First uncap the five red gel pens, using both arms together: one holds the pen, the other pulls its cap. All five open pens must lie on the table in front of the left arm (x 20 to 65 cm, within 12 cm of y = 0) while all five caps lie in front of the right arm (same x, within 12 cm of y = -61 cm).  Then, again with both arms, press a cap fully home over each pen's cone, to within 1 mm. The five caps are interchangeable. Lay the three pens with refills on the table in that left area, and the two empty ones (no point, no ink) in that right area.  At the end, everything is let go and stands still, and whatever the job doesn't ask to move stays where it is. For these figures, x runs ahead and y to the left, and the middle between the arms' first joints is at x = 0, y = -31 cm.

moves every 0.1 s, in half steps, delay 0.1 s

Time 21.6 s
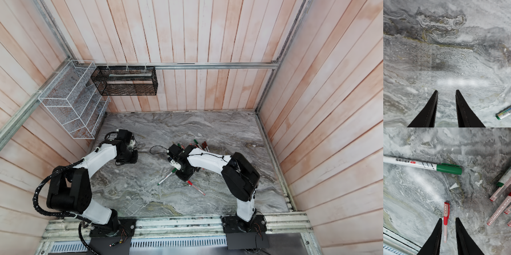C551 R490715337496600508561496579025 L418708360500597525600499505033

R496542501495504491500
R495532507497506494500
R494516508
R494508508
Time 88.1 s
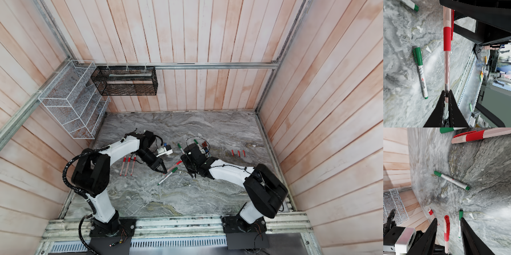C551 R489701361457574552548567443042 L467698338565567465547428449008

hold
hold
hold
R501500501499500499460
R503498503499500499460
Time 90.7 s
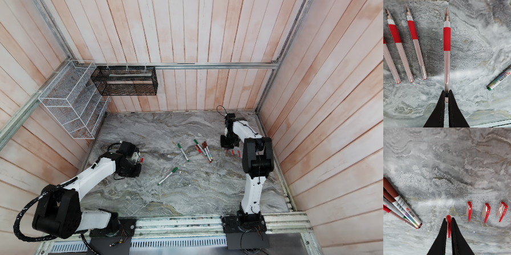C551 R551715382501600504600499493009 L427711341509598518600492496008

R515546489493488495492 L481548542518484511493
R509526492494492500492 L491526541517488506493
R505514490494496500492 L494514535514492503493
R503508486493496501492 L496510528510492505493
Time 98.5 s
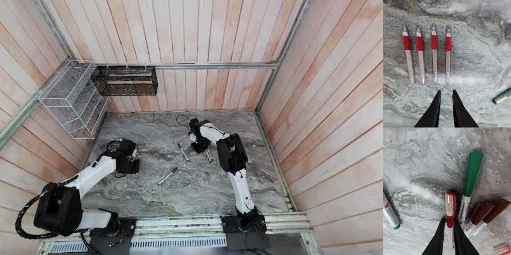C551 R511723380503600503584496553017 L424708346500597525600499505022

hold
hold
R499502499499500499484 L500500500500500500518
R500502500499500499484 L500502500500500500518
R499492499500500500492 L500500500500500500510
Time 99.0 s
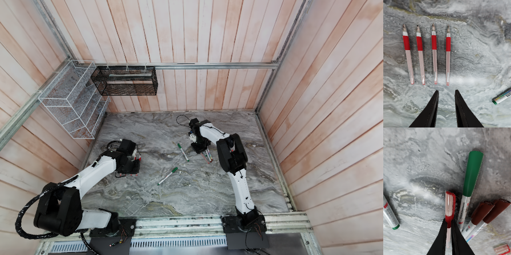C551 R511723380503600503584496553009 L424708346500597525600499505035

R499482499501500501492
R499472499504500502492 L499502499
R499464499506500503492
R499436499506500503492
R499406499506500503492
R488384492504512510492
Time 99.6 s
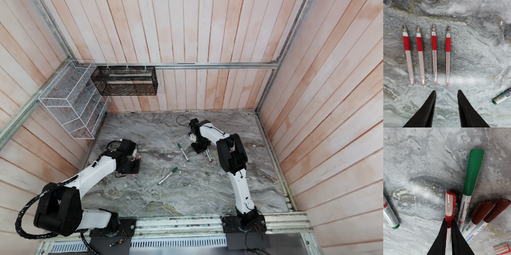C551 R512722379504600501584496554009 L424708346500597525600498505040

R475366490503524516492
R455382468499550528492 L501500499500502500500
R440408446492570539492 L501498499500504497500
R426434427489590550492 L523478498499516487500
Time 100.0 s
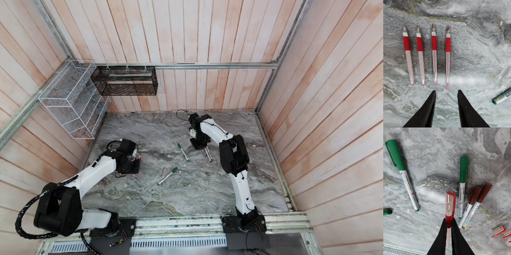C551 R508710378498600500591502542009 L424708346500597525600498505040

R416452425492602559492 L543460496500528476500
R402454437503608565492 L580432495496550457500
R392450455514612571492 L605410491493568442500
R384442470526614573492 L625418483482582430500
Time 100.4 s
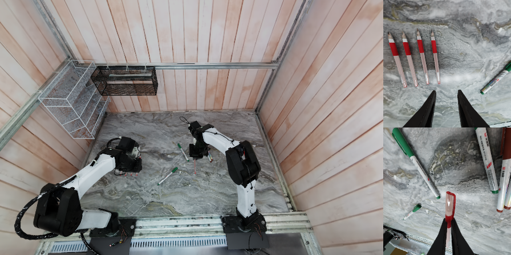C551 R501710362480598498598520496009 L431702347516596524599486492040

R382438483536616575492 L637438473472590425500
R388434499543610571492 L639472460458594427500
R399430514546606566492 L637482454454592428500
R420424537543588556492 L615480455459576440500
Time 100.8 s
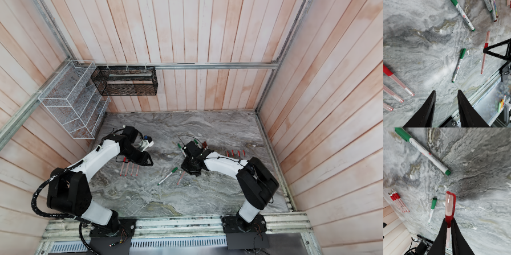C551 R488711348463591521579542456009 L448695349550587498579453460040

R442422550537570547492 L594474455466562447500
R466422555531548537492 L572484451476538465500
R482430552526532528492 L561498458483522475500
R487438539522520521492 L554510459488510484500
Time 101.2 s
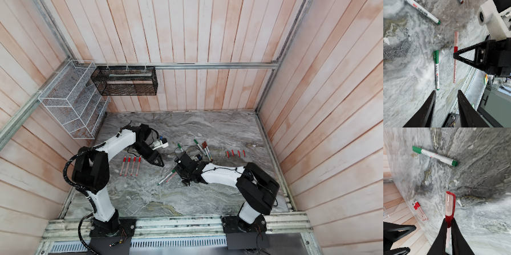C551 R482709349461582541558557441009 L462695346561573470554434448040

R487442531519512518492 L551522467489504488500
R486444526518508516492 L537522475489500491500
R486446523516506515492 L526514484490498492500
R488452519515504513492 L513506488490496492500
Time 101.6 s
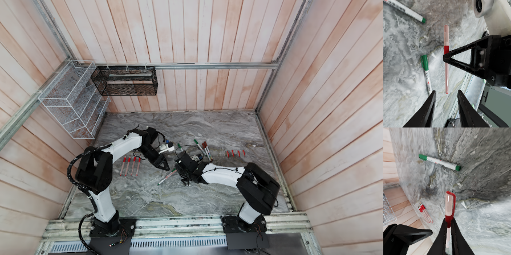C551 R482706352461579546553561440009 L469698343562571467549432445040

R491468514511504509492 L509502486489496494500
R494484508506502503492 L505502482487498495500
R497494503 L504500483487498495500
L504500480487500495500
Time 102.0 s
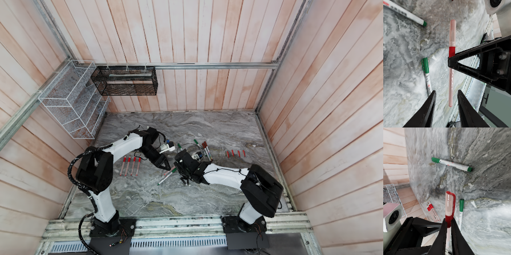C551 R481701354458575551548566443009 L470699344563571468549432445040

L504500480487500495500
L502500482489500497500
L501500486490500498500
L499498490
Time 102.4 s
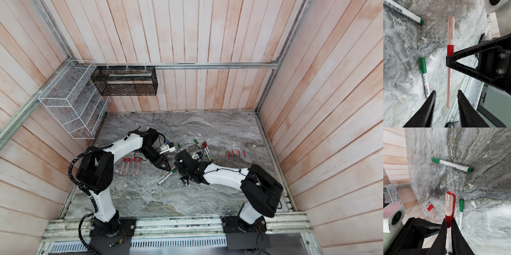C551 R481701354458575552548566443009 L470699342565568466548429448040

L500498494
hold
R500504497
R500504497
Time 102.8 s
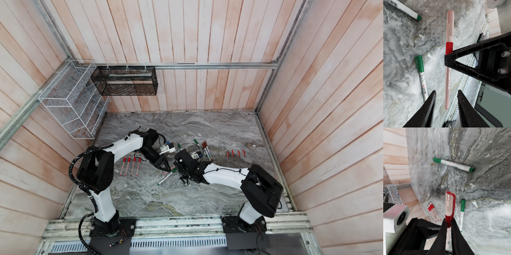C551 R480700354458575552548567443009 L470699341565567464548428450040

R499504499
hold
hold
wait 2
L503504497503500500461
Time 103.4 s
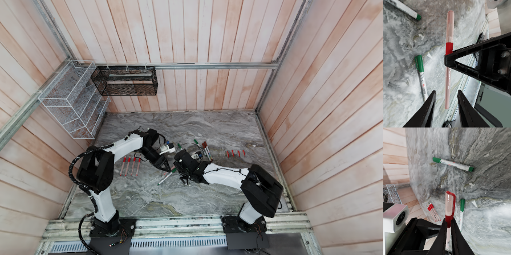C551 R480701354458575552549566443009 L470699341565567464548428450040

L506506495503500500461
L506506495503500500482
L503504497501500501493
L501502499503498503493
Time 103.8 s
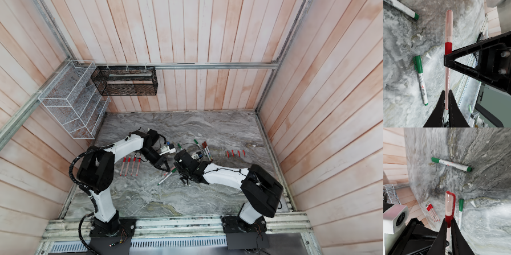C551 R481701353459576551549566443009 L471699341565567464546427450008

R497498503 L501502499503498503493
R497498503
R497498503
R497496503
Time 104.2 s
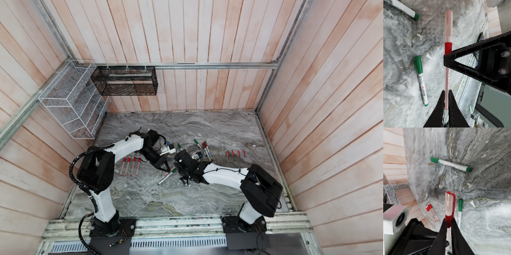C551 R481702353459576551550565443009 L471700341565567464547427450008

R497494503
R497494503 L499496501
R497494503
R497494503
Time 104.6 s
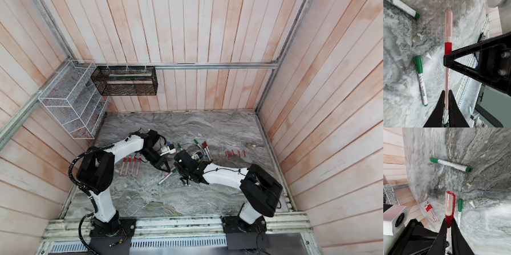C551 R481702353459576551550565442009 L471700341565567465548428450008

R497494503
R497494503
R499496501
R499496501
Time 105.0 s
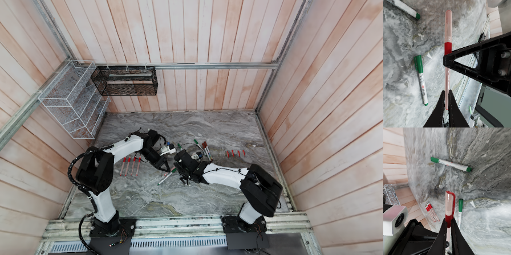C551 R481702354459576551550565443009 L471700341565568465548428450008

R499496501
R501496504500500503528
R503496506500500503528
R519500518500500503522
R541514522
R554520529495498494500 L497500503
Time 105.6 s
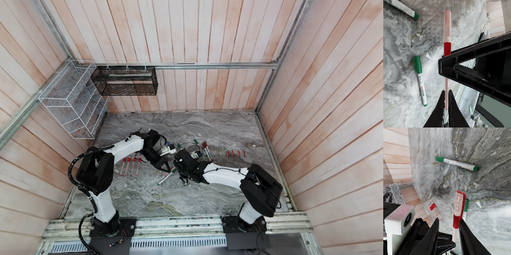C551 R479700355455573552547569444036 L472700341565568466548429449008

R562522530498498491500 L496500498
R560524524499502487500 L493498490493502501493
R559524520499504484500 L492498485490502504493
R559526517501508480500 L492500480490502504493
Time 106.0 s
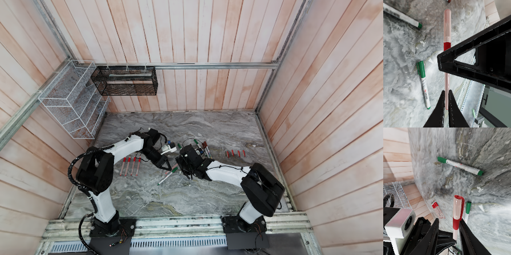C551 R481699359450571549545570445037 L472699342566568468547430447008

R549524509499508482500 L496502487493502501493
R531520496499502484500
R527518494498502486500 L504504507
R524518491496500487500 L505504512
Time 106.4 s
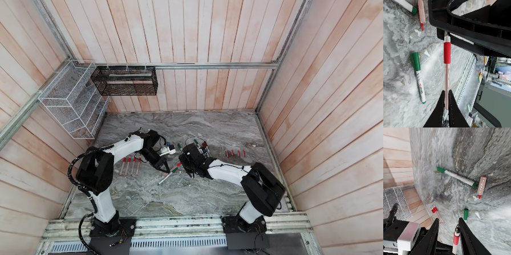C551 R485700362454572552545570444037 L471699339564568463548428451008

R523518490496500490500 L505504512
R519518488495500491500 L507504510
R515516489493500493500 L507504510
R506512492496500496500 L505504509
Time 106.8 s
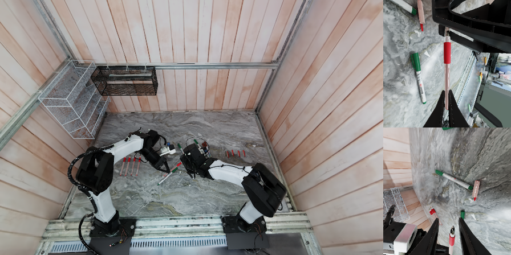C551 R487701361457573552548568444037 L471699339564568464548428450008

R502506496 L504502507
L503502503
hold
hold
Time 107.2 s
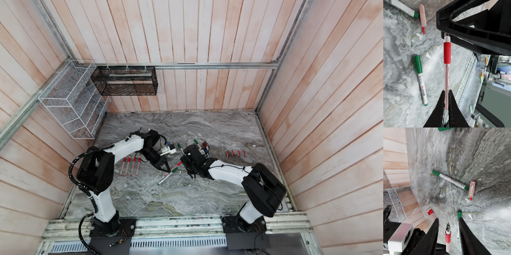C551 R488702361458575551549566443037 L471700340564568465547428449008

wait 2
R510496502
R520490504
R535480506
R545470508 L499498499499498501493
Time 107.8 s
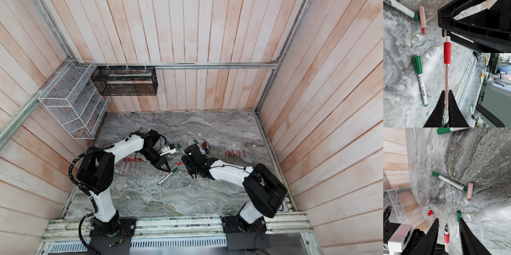C551 R490702361459575552548566443037 L471700341565568465547428449008

R538476503 L481500503505488509493
R524486497496492501500 L464500508513478515493
R509500492488490492500 L427500521525456531493
R502506493481490488500 L396492540542438546493
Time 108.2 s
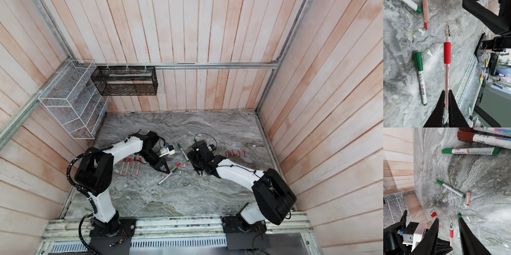C551 R497697364460574554547567443037 L469701339564569468552429452008

R500510506463490471500 L373492556548422562493
R500518521447490456500 L361498567547414573493
R509554522431490441500 L352520569537408582493
R524592503418488431500 L342538570531406588493
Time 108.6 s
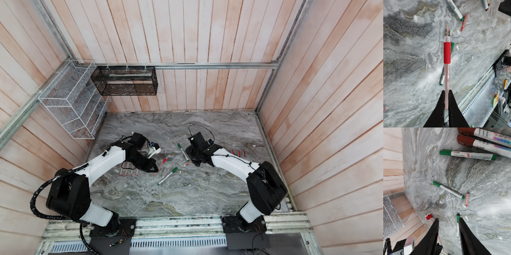C551 R496697369469585542556552436037 L454699342549587501581454463008

R535606479424490437500 L356562561523416579493
R540598464433492447500 L372576552519428569493
R539562457454494464500 L409574545517448549493
R529530466471496477500 L437572541517466533493
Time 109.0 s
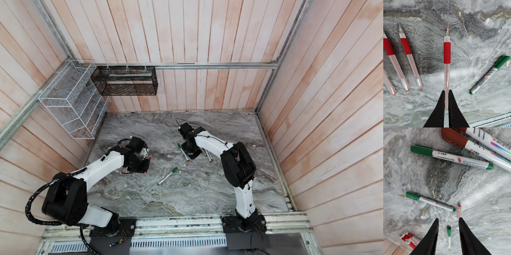C551 R497711372493599512568514428037 L438710346514598516599487493008

R521514476484498488500 L459548538519478521493
R513510485489500491500 L471528537519486515493
R509510489490500492500 L476510533519488512493
R509510492492500494500 L476506524514490512493
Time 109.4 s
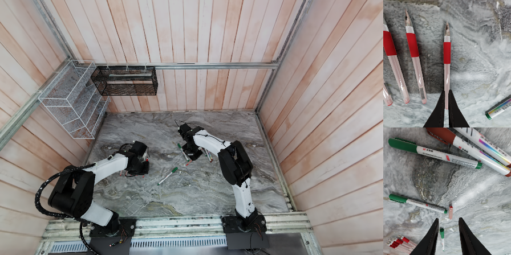C551 R499713369497600506569506428037 L434719348507598520600493501008

R507510493492500494500 L475504517509492513493
R506510495493500495500 L475502514506492513493
R506510495494500497500 L475502512506492513493
R504506496 L475502512506492513493
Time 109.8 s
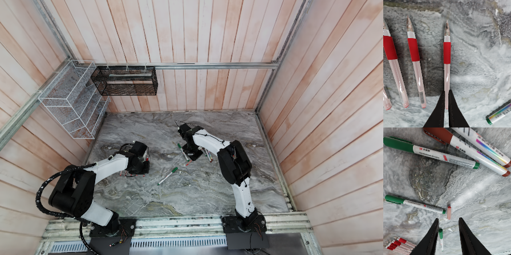C551 R500713369499600504569503428037 L434719349506597522600493502008

L477502510505494512493
L481502506505496509493
L483500508505496509493
L484502506504498507493
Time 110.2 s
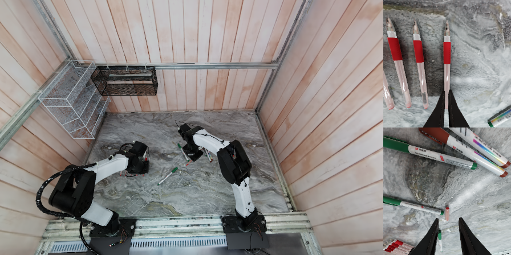C551 R500714368500600502569502428037 L433719350504597523600495503008

L487502504503498506493
L490502501
L496502498
L497502497
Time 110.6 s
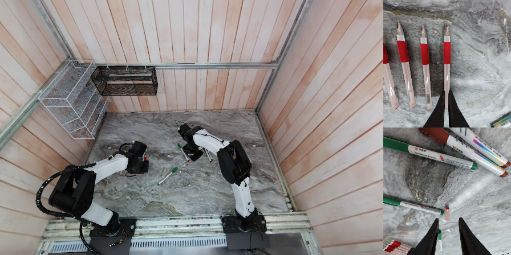C551 R500714368500600502569502428037 L432719351501597525600497505008

L497502497
L499502496
L499502496
L499502496
L499502496
L499502496
L499502496
L499502496
R496506501500502500485 L499502496499502501515
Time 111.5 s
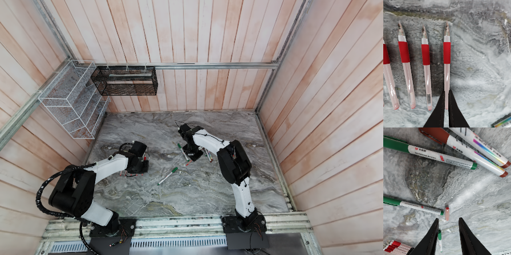C551 R500714368500600502569502428037 L432719351501597525600498505008

R493510504499502499485 L499502496499500501515
R493520504496502498491 L500498497497502500513
R494524503494502497500 L508490500
R497526500494502497500 L509490516
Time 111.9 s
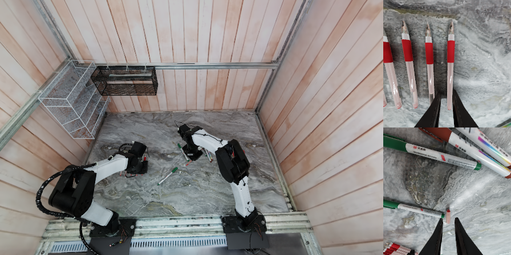C551 R500716369501600501569500428022 L430720351499597525600500506022

R496526498494502497500 L508490530499502496500
R497522500494502497500 L509490549
R497520500494502497500 L511490560
R497514500 L514494557503504494500
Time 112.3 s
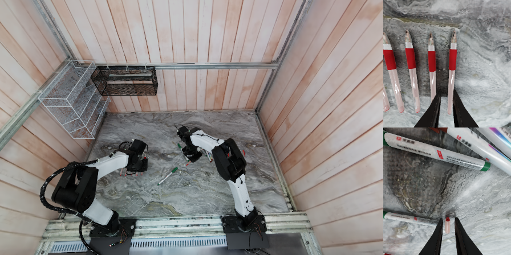C551 R500721369503600498569496428022 L430720355498597524600500507022

R497508497 L515496552503504494500
R497502497 L515500535503504494500
L516502523503504494500
L516502515502504496500
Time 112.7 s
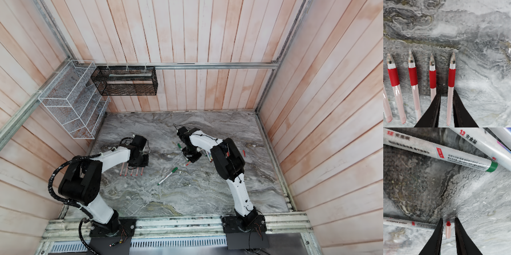C551 R500723369504600497569495428022 L430720361498597525600501507022

L515502513500504494500
L514502512500502494500
L515502511500502494500
L515502511500502494500
L515502511
L514502509
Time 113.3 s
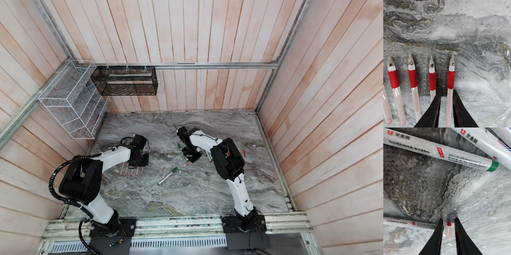C551 R499723369504600497569495428022 L430720362498597525600500506022

L513502505
L513502505
L513502505
L513502505
L511502503
L511502501
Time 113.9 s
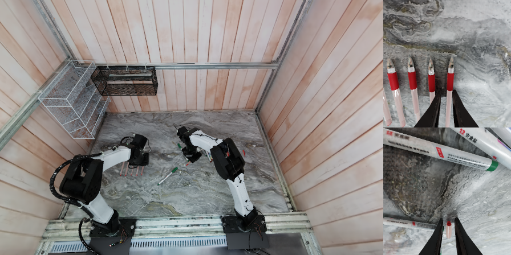C551 R499723369504600497569495427022 L430720362498597526600500506022

L510502499
L510502499
L508502500
L508502500
L508502500
L507502499
L506502497
L506502497
L506502497
L504502496
L504502496
L504502496
L504502496
L504502496
L504502496
L504502496
R500500500500500500479 L503502497499502499478
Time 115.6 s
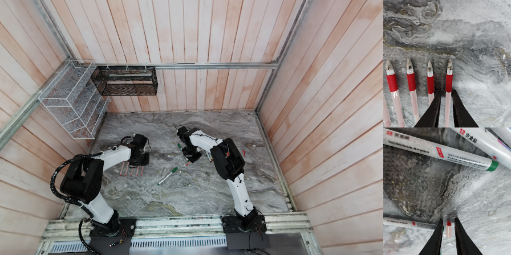C551 R499723369504600497569495427022 L430720363499596526600500506022

R500500500500500500479 L503502497499502499478
R500500500500500500492 L500502494499500501492
R500500500500500500492 L499502493499500501492
R500500500500500500492 L497502494499500501492
R500490500503500500492 L497492494500500500492
R500482500504500502492 L497482494504500499492
R501472501506500503492 L499474496507500499492
R501464501507500505492 L499464496510500496492
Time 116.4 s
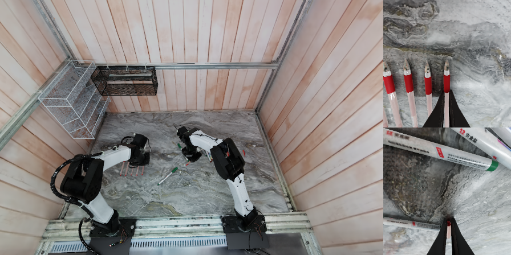C551 R499723369504600497568495427009 L431720363501596527600498506009

R501434501508500506492 L499436496510500496492
R500406503508500506492 L500406500510500496492
R501390507518502516492 L523386501509510489492
R504388510524504527492 L545374505511520479492
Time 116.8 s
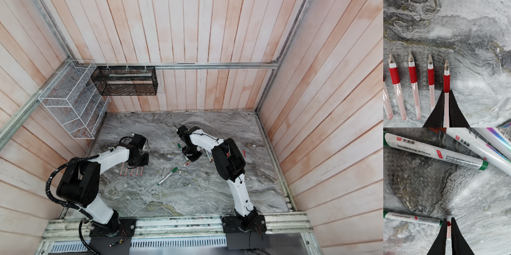C551 R499718369503600497569496427009 L431716361501597526600497505009

R514416512539506546492 L585396490505542461492
R520446522552508563492 L619420470497562446492
R514468533566506575492 L651444458486578434492
R494464556578502583492 L672452454481588425492
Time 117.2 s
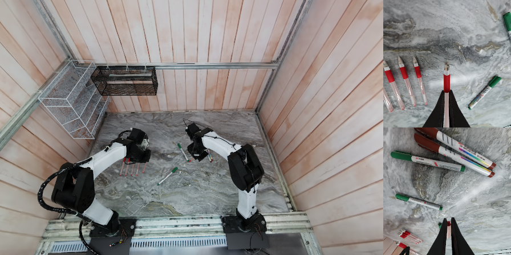C551 R506709367486598511563517424009 L441705359522595522597481488009

R458450555577496573492 L681458455473592422492
R434434546571492563492 L681460449465594423492
R426426535557492545492 L654454452466580433492
R435428524542494532492 L625446454472566442492
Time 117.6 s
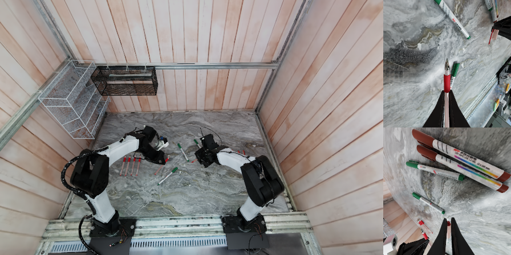C551 R507711368462586534551550430009 L466706354553584488574447458009

R454436520531496523492 L577444460481542458492
R471448518523498517492 L543446469489526470492
R484458515518500514492 L521450478494514478492
R487462512516500512492 L513456488498508483492
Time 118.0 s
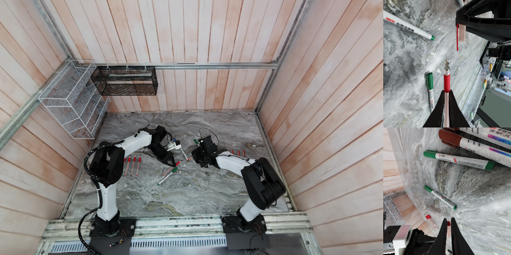C551 R501707369455580540549560436009 L477704350561572467553432450009

R488462511516500512492 L513460494499504487492
R488464511517498509492 L511464498501502489492
R490466509514498509492 L511464498501502489492
R488476508511498506492 L508468500502500490492
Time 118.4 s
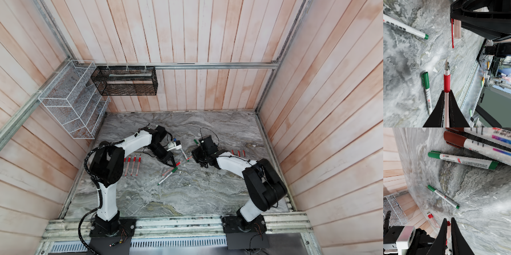C551 R501705370453577543547563438009 L478702349562570464550430450008

R493488504507498505492 L507476499502500493493
R497498500 L503482500
L501484501
L500486503
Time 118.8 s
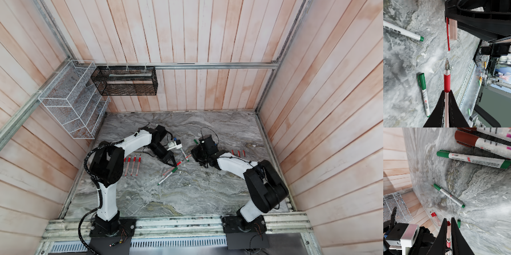C551 R500703371451574546545567441009 L479701348564567463548427451008

L501488501
L501492501
hold
hold
